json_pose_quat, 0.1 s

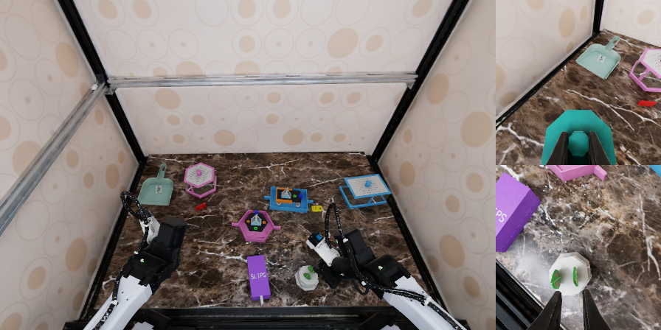R 187 -172 112, 34 40 -85, 68 -73 -7, 21. L 256 341 192, 68 52 -51, 60 -80 -1, 18. Camera -109 38 907, 67 2 -74, 2 -100 -1
{"right": {"position": [0.187, -0.172, 0.112], "rotation": [0.131, -0.899, -0.345, -0.237], "gripper": 0.021}, "left": {"position": [0.256, 0.341, 0.192], "rotation": [0.162, -0.823, -0.274, -0.470], "gripper": 0.018}}

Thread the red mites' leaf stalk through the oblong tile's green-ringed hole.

{"right": {"position": [0.182, -0.163, 0.105], "rotation": [0.117, -0.889, -0.373, -0.239]}, "left": {"position": [0.255, 0.342, 0.194], "rotation": [0.160, -0.821, -0.276, -0.474], "gripper": 0.000}}
